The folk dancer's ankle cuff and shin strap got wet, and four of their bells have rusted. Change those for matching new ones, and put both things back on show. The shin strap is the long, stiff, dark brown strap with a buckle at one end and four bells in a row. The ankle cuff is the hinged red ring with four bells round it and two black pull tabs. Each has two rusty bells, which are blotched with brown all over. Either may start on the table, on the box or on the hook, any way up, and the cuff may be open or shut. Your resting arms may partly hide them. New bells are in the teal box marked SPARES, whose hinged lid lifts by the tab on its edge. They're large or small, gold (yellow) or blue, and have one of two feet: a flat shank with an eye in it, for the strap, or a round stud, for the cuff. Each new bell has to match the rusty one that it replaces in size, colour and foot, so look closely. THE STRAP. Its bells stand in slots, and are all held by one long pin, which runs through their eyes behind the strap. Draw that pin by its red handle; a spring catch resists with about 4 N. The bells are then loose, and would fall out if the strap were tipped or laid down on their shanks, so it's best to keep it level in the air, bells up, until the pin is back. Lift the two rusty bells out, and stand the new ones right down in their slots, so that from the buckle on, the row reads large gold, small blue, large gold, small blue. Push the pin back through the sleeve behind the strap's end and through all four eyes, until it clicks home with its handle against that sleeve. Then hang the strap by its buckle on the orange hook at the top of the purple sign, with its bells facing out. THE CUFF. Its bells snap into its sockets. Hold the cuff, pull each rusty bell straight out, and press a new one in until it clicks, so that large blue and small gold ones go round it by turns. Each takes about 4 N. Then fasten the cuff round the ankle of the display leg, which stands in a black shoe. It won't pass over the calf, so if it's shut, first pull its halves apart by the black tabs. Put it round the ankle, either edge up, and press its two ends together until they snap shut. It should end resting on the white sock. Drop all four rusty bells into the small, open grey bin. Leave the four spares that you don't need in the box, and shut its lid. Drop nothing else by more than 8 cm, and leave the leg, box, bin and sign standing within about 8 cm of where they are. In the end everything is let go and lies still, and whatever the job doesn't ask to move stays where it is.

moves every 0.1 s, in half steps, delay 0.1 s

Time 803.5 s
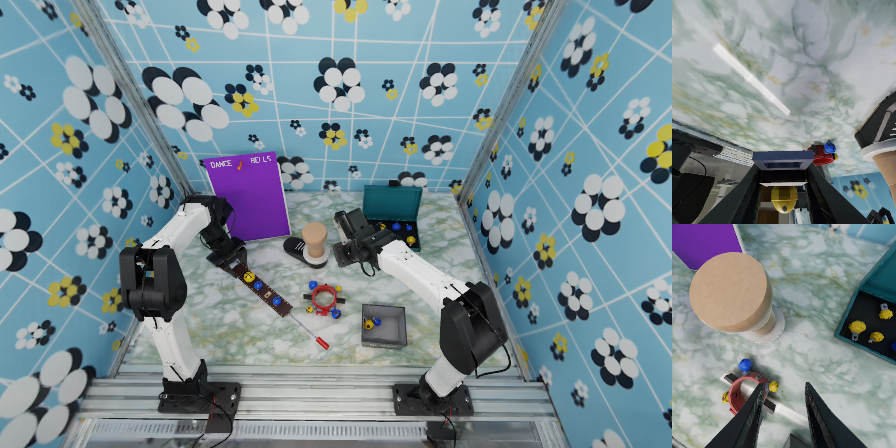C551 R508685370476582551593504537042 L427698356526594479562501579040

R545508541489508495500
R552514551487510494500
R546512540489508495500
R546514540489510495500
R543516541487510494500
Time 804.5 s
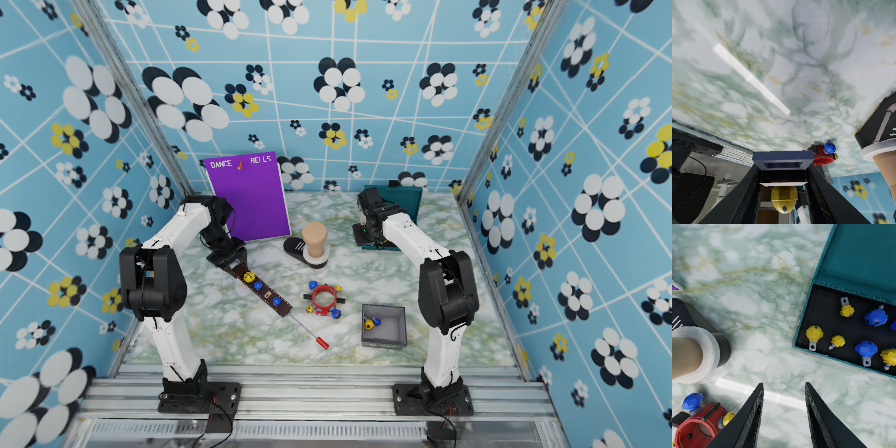C551 R525695390490590543598501521042 L427698356526594479562501579040

R541522537487510494500
R537520531487510494500
R529514523489508495500
R526514524492508494500
R527514518492508494500
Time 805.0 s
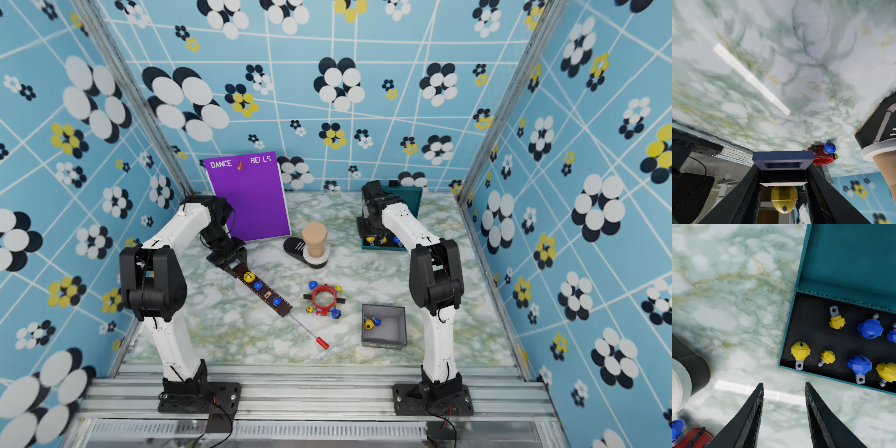C551 R529701400495592539599500515042 L427698356526594479562501579040

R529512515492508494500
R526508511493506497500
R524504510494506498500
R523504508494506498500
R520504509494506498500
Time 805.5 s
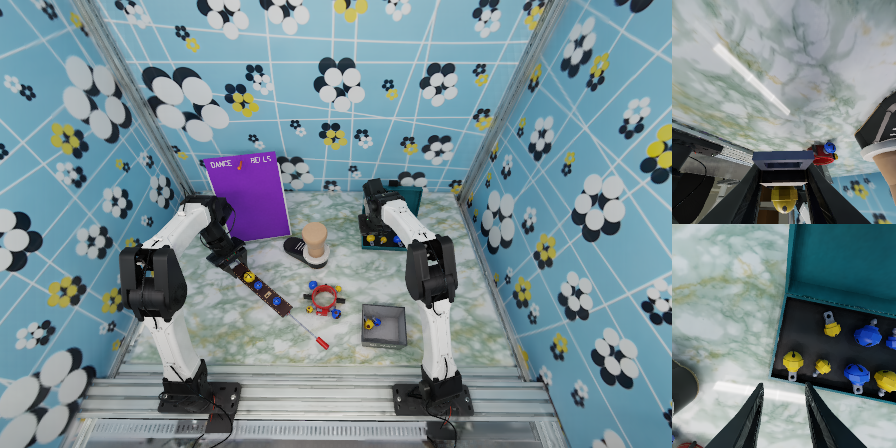C551 R532704404497593537599498512042 L427698356526594479562501579040

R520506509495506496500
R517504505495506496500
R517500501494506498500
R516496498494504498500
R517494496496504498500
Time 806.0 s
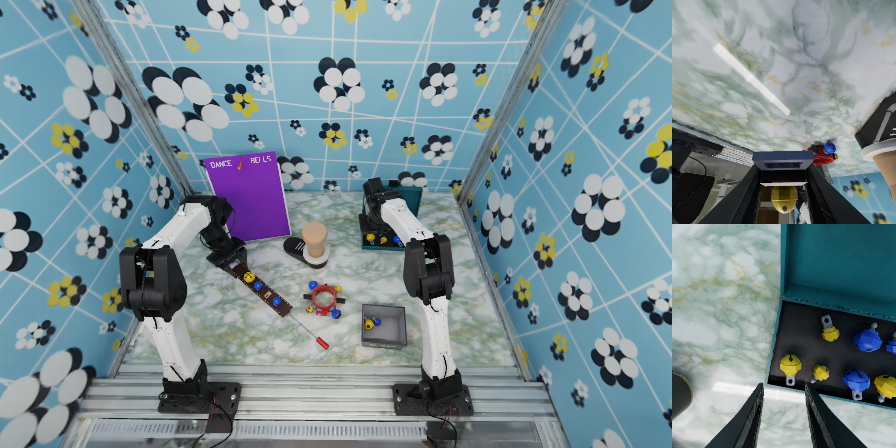C551 R533705406498593536599497511042 L427698356526594479562501579040

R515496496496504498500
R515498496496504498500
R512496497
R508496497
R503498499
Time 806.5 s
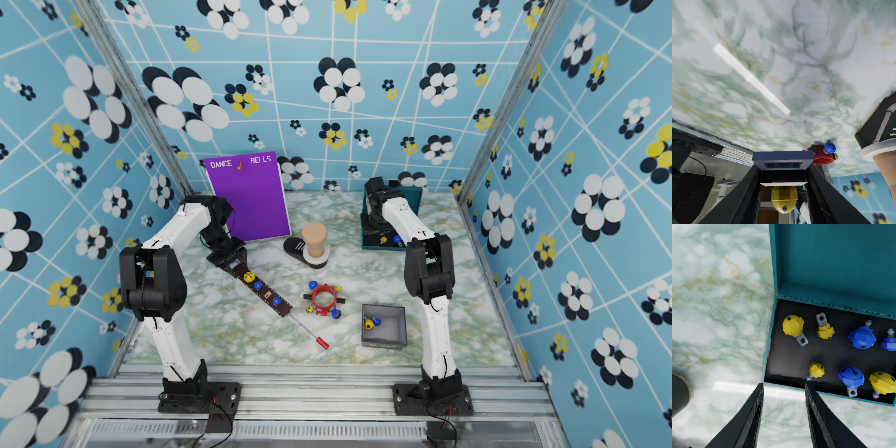C551 R534705405499594534599497510042 L427698356526594479562501579040

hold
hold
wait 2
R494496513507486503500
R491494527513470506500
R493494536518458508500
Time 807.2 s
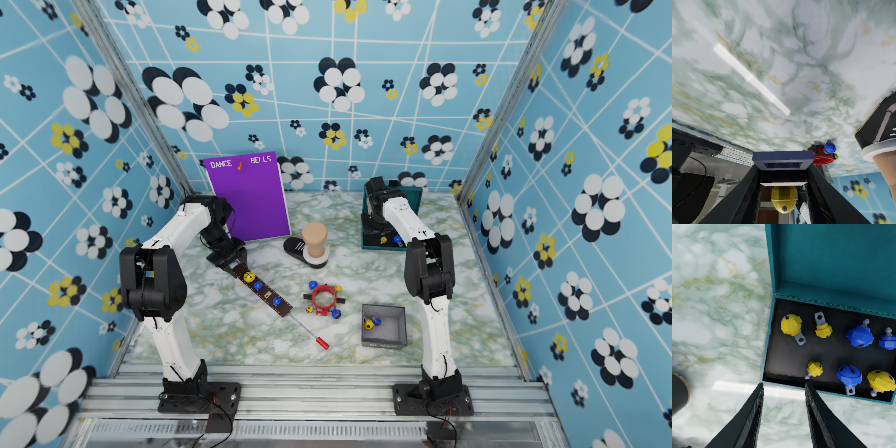C551 R535705406499594535599497511042 L427698356526594479562501579040

R495496541522448510500
R493500541524444510500
R490506537523440512500
R488508534521440511505
R485510529519442511505
